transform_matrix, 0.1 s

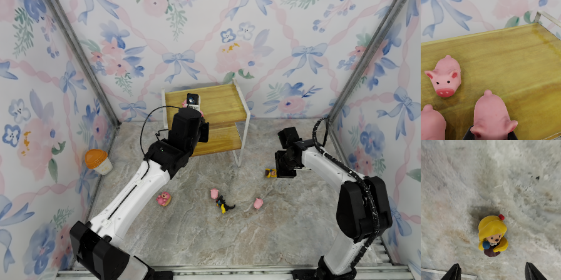R 393 -217 87, 27 5 -96, -96 4 -27, 54. L 434 110 356, 91 -16 -38, -18 -98 -1, 26. Camera -79 63 907, 61 1 -79, -1 -100 -2
right matrix: -0.022 -0.963 0.270 0.393 -0.998 0.037 0.049 -0.217 -0.057 -0.269 -0.962 0.087; gripper: 0.054
left matrix: 0.375 -0.179 0.910 0.434 -0.074 -0.984 -0.163 0.110 0.924 -0.007 -0.382 0.356; gripper: 0.026

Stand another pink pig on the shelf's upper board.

right matrix: -0.027 -0.963 0.268 0.392 -0.998 0.040 0.045 -0.217 -0.055 -0.267 -0.962 0.085
left matrix: 0.374 -0.187 0.908 0.440 -0.076 -0.982 -0.170 0.107 0.924 -0.006 -0.382 0.347; gripper: 0.021
